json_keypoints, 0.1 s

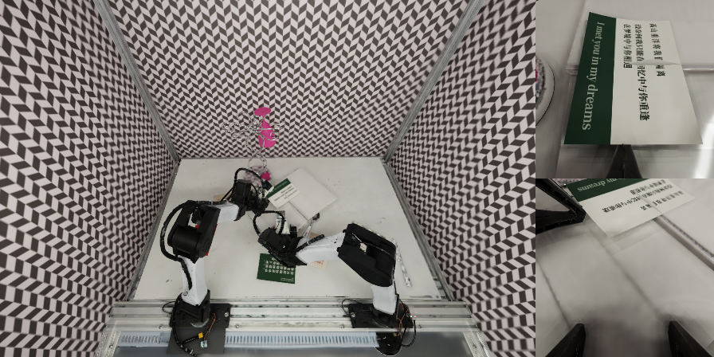R 308 15 35, 83 -1 -56, 4 -100 8, 65. L 433 78 42, 49 -62 -62, -78 -62 1, 0. Camera -108 61 881, 63 1 -78, 0 -100 -1
{"right": {"points": [209.4, 16.0, 102.5, 306.8, 56.8, 31.5, 310.2, -27.8, 38.3]}, "left": {"points": [374.8, 152.3, 116.4, 425.2, 72.1, 42.1, 440.8, 84.6, 41.9]}}

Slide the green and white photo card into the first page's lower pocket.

{"right": {"points": [202.5, 18.0, 97.3, 292.7, 63.9, 20.1, 301.7, -20.3, 27.3]}, "left": {"points": [374.7, 150.0, 115.6, 425.4, 70.3, 40.9, 441.0, 82.8, 40.8]}}
